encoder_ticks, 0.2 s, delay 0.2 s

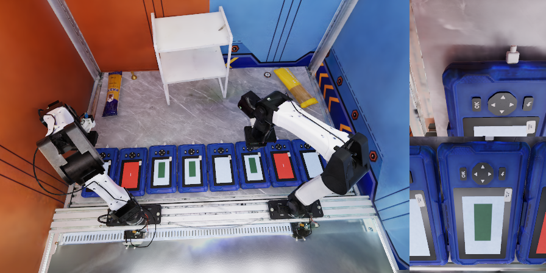R joints 35 87 75 -79 -1 35, 206 -158 154, -2 -1 -100, 0 -100 1, 0. L joints 36 101 73 -63 1 36, 252 488 84, -1 -1 -100, 1 -100 1, 0. Camera -179 48 912, 50 -2 -87, -4 -100 0
2451,3036,2897,1147,2039,2445,0,2453,3198,2884,1333,2054,2462,0

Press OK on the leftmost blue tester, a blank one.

2452,3036,2897,1147,2039,2445,0,2460,3203,2849,1375,2053,2464,0
